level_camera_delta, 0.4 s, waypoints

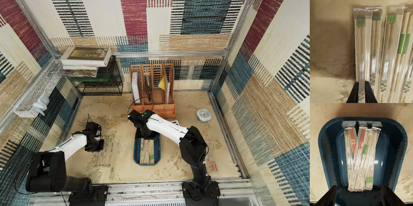R -59 794 374, -3 100 8, 100 3 2, 69. L -372 889 346, -3 99 14, 100 3 4, 9. Camera 915, -1 77 63, 100 1 0

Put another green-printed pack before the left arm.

R503504500501500496501 L498508506503501497491
